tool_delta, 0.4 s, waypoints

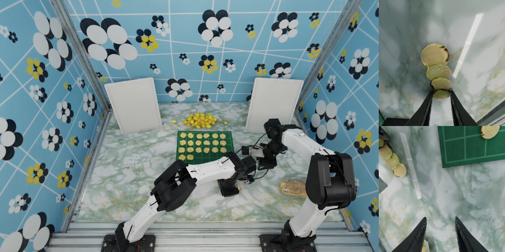R 313 817 429, -18 98 -1, 15 3 99, 50. L 149 869 322, -1 100 -1, 21 0 -98, 32. Camera 882, -1 78 62, 100 1 0

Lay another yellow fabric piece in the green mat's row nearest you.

R514479511500503485501 L435488393500514498489
